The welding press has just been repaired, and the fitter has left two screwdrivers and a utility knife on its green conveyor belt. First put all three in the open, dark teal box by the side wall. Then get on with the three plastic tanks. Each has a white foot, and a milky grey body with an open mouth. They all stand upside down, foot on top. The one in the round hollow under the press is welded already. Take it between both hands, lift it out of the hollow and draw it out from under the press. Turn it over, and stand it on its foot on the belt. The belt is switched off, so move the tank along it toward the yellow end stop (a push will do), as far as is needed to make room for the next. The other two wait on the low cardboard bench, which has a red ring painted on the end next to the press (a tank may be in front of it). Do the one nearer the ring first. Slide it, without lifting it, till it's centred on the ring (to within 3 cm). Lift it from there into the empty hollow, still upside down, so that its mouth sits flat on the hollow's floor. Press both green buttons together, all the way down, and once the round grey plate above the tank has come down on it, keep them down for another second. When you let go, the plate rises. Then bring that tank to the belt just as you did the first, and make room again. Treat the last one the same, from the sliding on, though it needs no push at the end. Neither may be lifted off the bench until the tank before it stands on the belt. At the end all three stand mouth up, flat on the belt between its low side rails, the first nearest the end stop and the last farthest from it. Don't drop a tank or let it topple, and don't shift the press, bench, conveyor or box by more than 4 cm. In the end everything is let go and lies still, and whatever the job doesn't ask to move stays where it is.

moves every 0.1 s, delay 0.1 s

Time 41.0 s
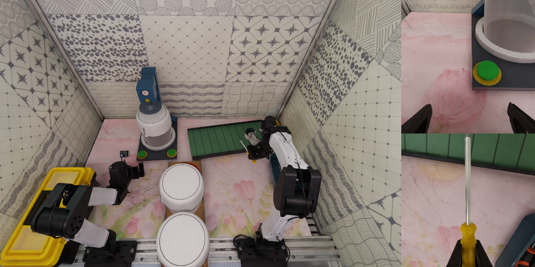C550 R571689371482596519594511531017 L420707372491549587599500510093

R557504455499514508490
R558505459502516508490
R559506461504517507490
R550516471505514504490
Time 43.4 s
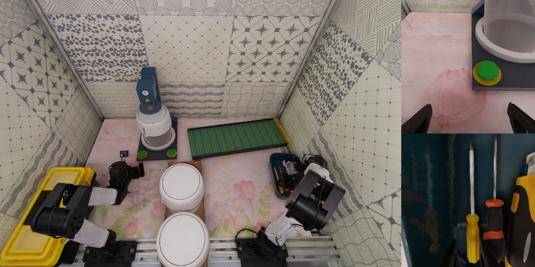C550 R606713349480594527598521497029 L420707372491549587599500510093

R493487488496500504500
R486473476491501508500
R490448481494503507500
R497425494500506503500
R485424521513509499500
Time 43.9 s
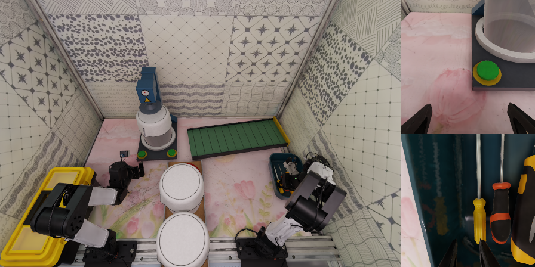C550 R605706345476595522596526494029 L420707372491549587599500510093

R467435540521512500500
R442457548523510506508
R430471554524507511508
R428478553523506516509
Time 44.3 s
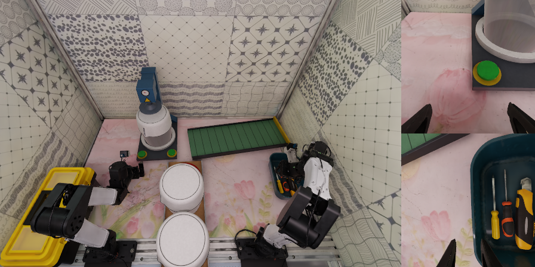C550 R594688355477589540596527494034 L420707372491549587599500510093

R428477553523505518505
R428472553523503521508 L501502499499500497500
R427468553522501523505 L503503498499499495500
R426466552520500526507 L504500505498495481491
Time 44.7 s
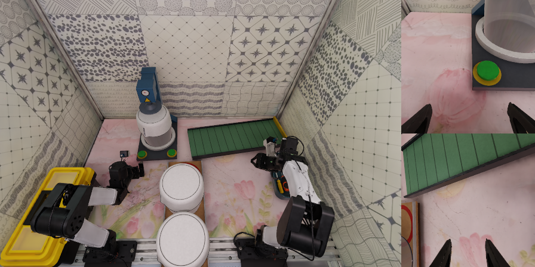C550 R569687367462576552590545500044 L420707372491549587599499511093

R425466551518499529505 L505497512498490468491
R424470549514497531507 L504485527499485452477
R424473547511496532505 L502475539501481442481
R423472544508494532507 L502469546500482436470
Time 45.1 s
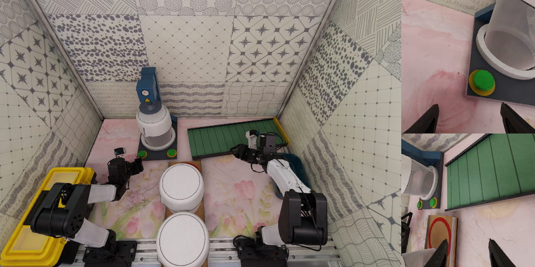C550 R544683378441558556574566510052 L420703378497549587593470520071

R422470541507493533505 L503468547499484434480
R422469539504491533507 L509463550499494436469
R421466539503491533505 L514458552501503439479
R421466538501489532507 L517470549501521447470
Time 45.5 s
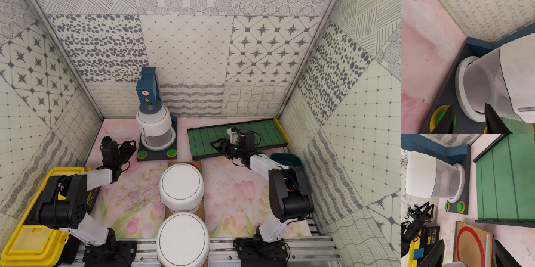C550 R520685387422541548551585510061 L418690395511540591555421528032

R420469534499488531505 L520482544501535455480
R420476530496486529507 L519497524492543457491
R421482527493485527505 L520500504483548457500
R428486527492486523506 L518492494480550457500
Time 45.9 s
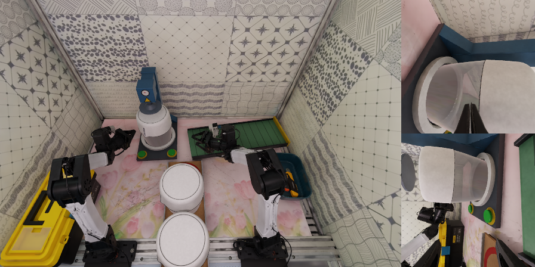C550 R495686397408522534525597506069 L418687411548528583519404521004

R435488529491488520500 L514488492479550458500
R451486534493491516500 L508495498482544465500
R463485539494494514500 L503501504484537471500
R475485538497497511500 L503504510491522483500
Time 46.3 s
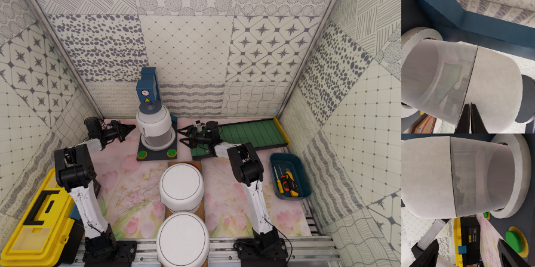C550 R475689407402509520508600496073 L418683417584512553495404529004

R482486534498498509500 L504505515496508493500
R486487526502500506500 L504503508498502498500
R487487521504501504500 L503499506
R490489512504501502500 L501500504
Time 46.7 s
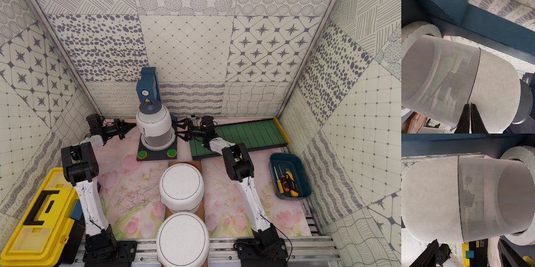C550 R470687417401502517501600495073 L418684420590506544490406534004

R493491507503501502500 L501502503
R496493504 L502503503
R496494503 L502503503
R496494503 L502503502
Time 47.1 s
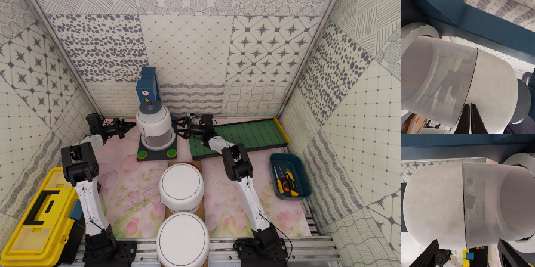C550 R469686419401501517500600496073 L418684421590506544490406533004

R495493503502501501500 L501504501
R497494503 L500503500
R498495502
R498498501
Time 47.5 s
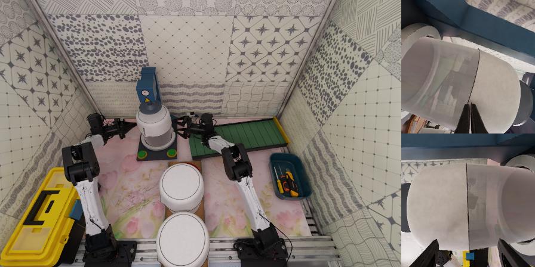C550 R468685419401500517499600498073 L418685421590506544490406534004

R498499501
R498499501
hold
hold
hold
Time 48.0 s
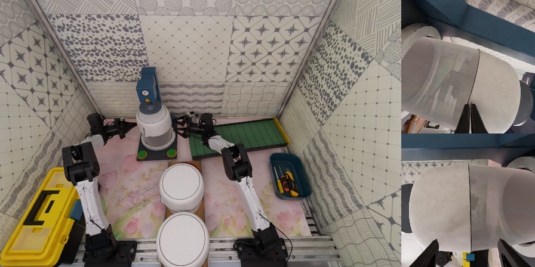C550 R468684420402500518499600498073 L418685421590506544490406533004

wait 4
R497500498 L504500500500501500500
R494500495 L507500500
R492500493500499500500 L510500500500502500500
R491500492500498500500 L512500499500503500500
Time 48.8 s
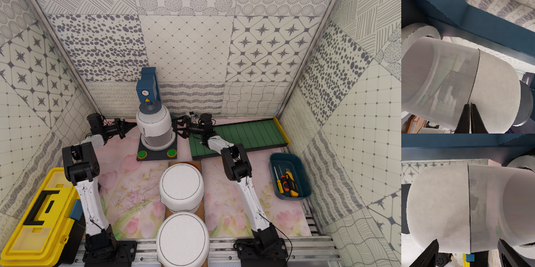C550 R467684419402500518499600498073 L419685421590506543490406534004

R491500492500496500500 L513500498500505499500
R493500492500495500500 L513500497500507499500
R488500488500494500500 L520500493500510498500
R480501481500493500500 L530500488500512497500
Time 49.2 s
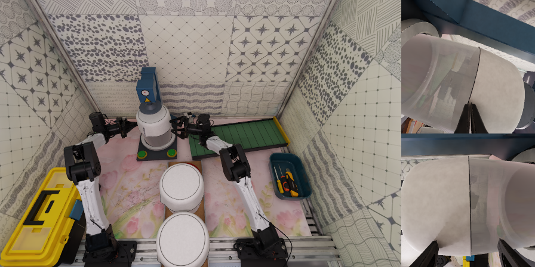C550 R465684418401499516499600499073 L421684422591506541491406534004

R473499475500491500500 L539498482499515496500
R466496469501489501500 L548496479500518495500
R464486467503489502500 L551490478501519495500
R463477464505489503500 L553484478502519495500
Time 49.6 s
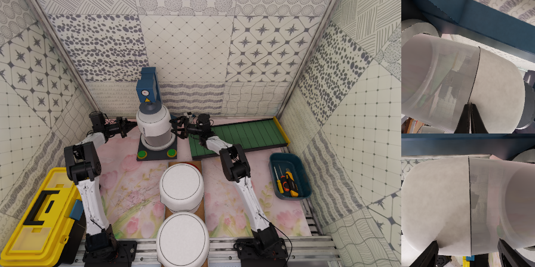C550 R465684418401499516499600499073 L421684422591506540491406534004

R464466464507489503500 L552474478503519495500
R464456464509489504500 L552465478504519496500
R464452463508488503500 L552461478504519496500
R464448463508488503500 L552457478505519496500
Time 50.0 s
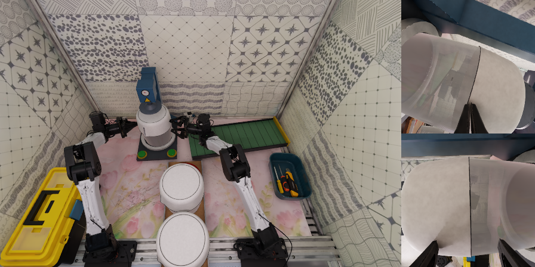C550 R465684419401499517499600498073 L421684422591506540491407534004

R464444462509488504500 L552453478506519496500
R464442460510488504500 L552449477507519496500
R464440459511488504500 L552448477508519497500
R464438459512488505500 L553446477509519497500
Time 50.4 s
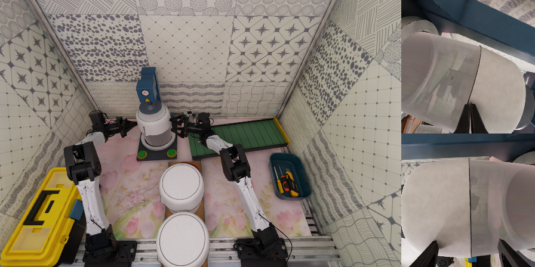C550 R465683419401500517499600496073 L421683422591506540490407537004

R464440459512488505500 L552447477510519497500
R464443459512487505500 L552450477510519497500
R464446458512487505500 L552453477510519497500
R464447458512487505500 L552455477509519497500
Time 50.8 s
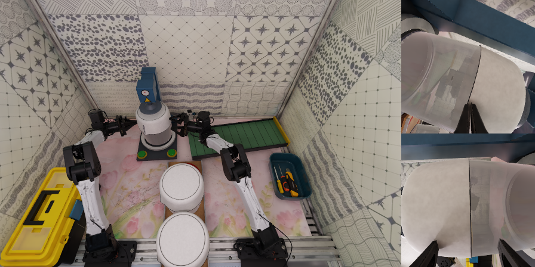C550 R465680419402500518499600497073 L421681422591506540490407536004

R464448458512487505500 L552456476509519497500
R464448458512487505500 L552456476509519497500
R464448458512487505500 L552456477510519497500
R464448458512487505500 L552456477510518497500
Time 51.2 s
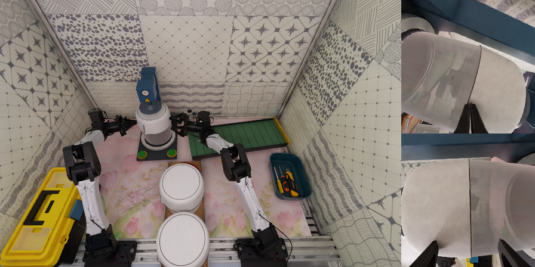C550 R465680420402500518499600497073 L421681422591507540491407537004

R464448458512487505500 L552456477510518497500
R464443457512487505500 L552457476508518496500
R464438457513487505500 L553457476507519496500
R464436457513487505500 L553454475507519496500
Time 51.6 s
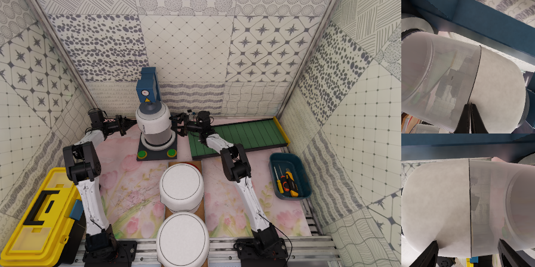C550 R465680420402500518499600497073 L421680422591506540490407537004

R464434456513487505500 L553452475507519496500
R464433455514487506500 L553451475509519497500
R465431455516487507500 L553450476510519497500
R471435450517486507500 L556454471511519497500
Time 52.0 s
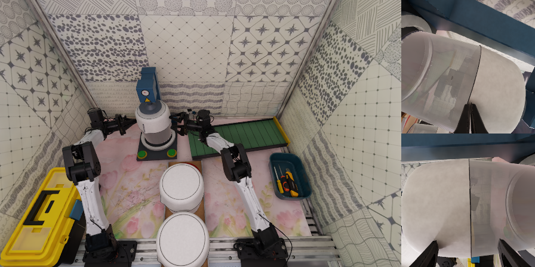C550 R465678420402500518499600496073 L421679422591506540490408537004

R477438446518486507500 L560459466511519498500
R485440436519485507500 L565460456512519498500
R492442429519485507500 L569463448512519498500
R499445422519485507500 L573465441512518498500
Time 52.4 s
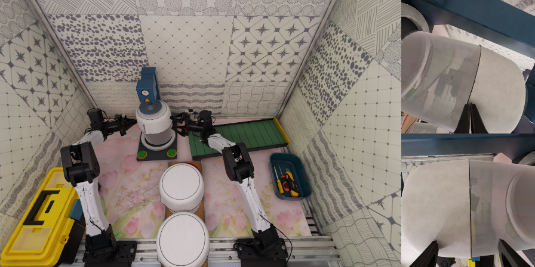C550 R467676416402499518499600497073 L424677418592506539491407536004

R502447419518484507500 L574466437512517498500
R504450418517484506500 L573467435511516499500
R506452420517484506500 L572468435511516499500
R505455424516484505500 L569470438511516499500
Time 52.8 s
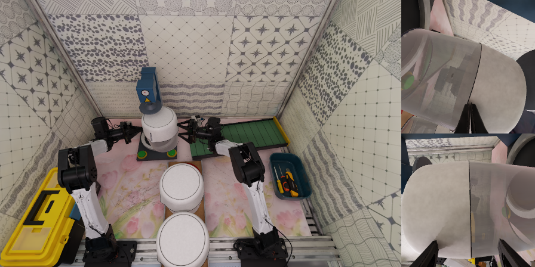C550 R478676403402500518499600497073 L434676405592505538490407536004

R503459429515484505500 L566473441511516499500
R500461435518485504500 L562475447513516500500
R498463439522485503500 L560475450515516500500
R498461442527485502500 L558471452521516502500
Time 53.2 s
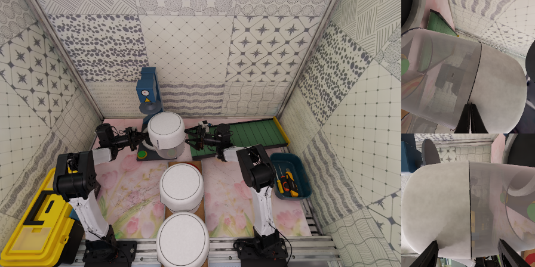C550 R487675393402499517499600498073 L443676394593505537491406534004

R498459443531485501500 L557468452526516503500
R498458445536485499500 L557465453533517505500
R498460447540485498500 L556463454537517506500
R497464451544485496500 L556464457543517507500
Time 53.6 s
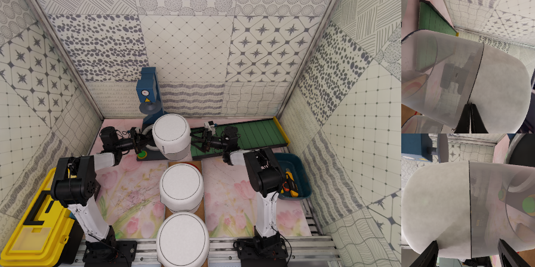C550 R495672387401499517502599514073 L451673389593505537497402520004

R496470454546485495500 L555467458546517508500
R496477458549485494500 L556470461550518509500
R495482461551485493500 L556472463553518509500
R494488463551485491500 L556478465553519509500
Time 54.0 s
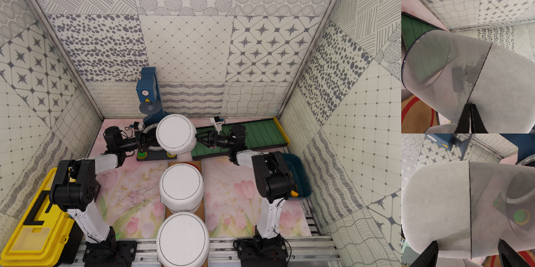C550 R501666385401500516508587549073 L458669386593505537510401488004

R494492464551486491500 L557482466553519509500
R493495466549486490500 L557480467555520508500
R493497468548487490500 L557478468556520508500
R492497471547488489500 L556477467556521508500
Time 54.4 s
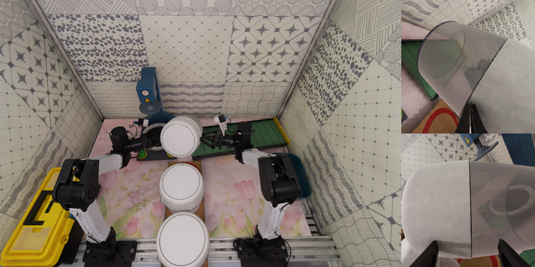C550 R507664384401503515514555583073 L464671387593506537524415453003

R491495473548489489500 L555472467558521507500
R491496477548491489500 L555469467559522506500
R492498482548493489500 L556469466560523506500
R493499483547494489500 L557471464561523506500
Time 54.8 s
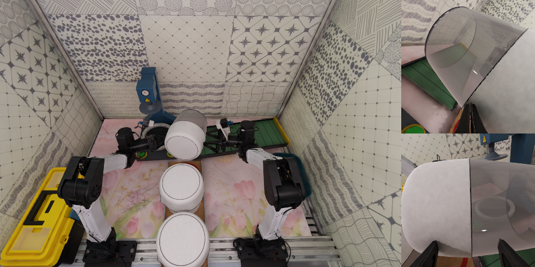C550 R511665382402508516517513598073 L468674388592507538535442427003

R494499484547495488500 L558472462561524506500
R495499486547497488500 L559473461561525505500
R496501489547499487500 L560473461561526505500
R497501495547502487500 L561474463561527504500
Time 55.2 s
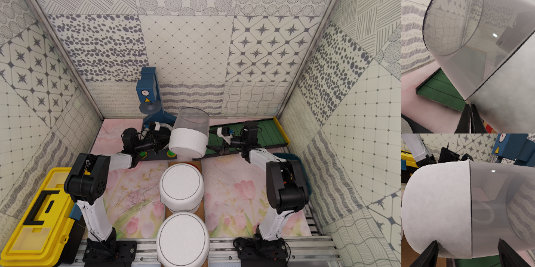C550 R514666382402510519515469594073 L473677391591507540541480411003

R497498500548504487500 L562476464560528504500
R498497506549507487500 L564476465559529504500
R499496511550508487500 L565477465559529504500
R500494516550510486500 L566478463558530504500
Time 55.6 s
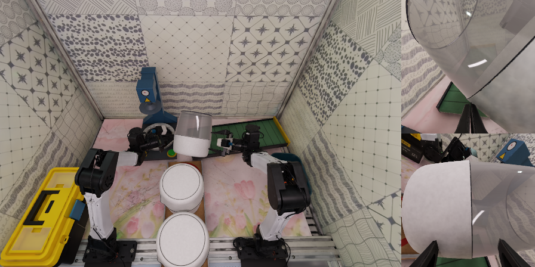C550 R517670382404512527513435575073 L477681397591504540538522410003

R500493520551512486500 L568481461557531504500
R501492522551514487500 L569486458555533504500
R502490523551516488500 L571491456552534504500
R500486522549515489500 L572493454548534504500
